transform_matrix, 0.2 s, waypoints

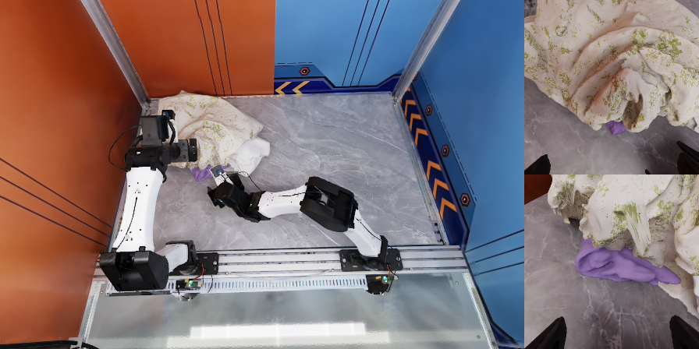R 273 208 66, 72 53 -46, 59 -81 0, 77. L 310 309 242, 65 0 -76, 0 -100 0, 94. Camera -187 43 955, 48 1 -88, -2 -100 -2
right matrix: 0.368 0.591 0.718 0.273 0.270 -0.807 0.525 0.208 0.890 0.000 -0.456 0.066; gripper: 0.077
left matrix: 0.763 -0.003 0.647 0.310 -0.003 -1.000 0.000 0.309 0.647 -0.002 -0.763 0.242; gripper: 0.094

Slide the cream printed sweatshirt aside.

right matrix: 0.348 0.604 0.717 0.278 0.269 -0.797 0.541 0.226 0.898 0.005 -0.440 0.068; gripper: 0.076
left matrix: 0.761 -0.002 0.648 0.311 -0.003 -1.000 0.001 0.309 0.648 -0.002 -0.761 0.242
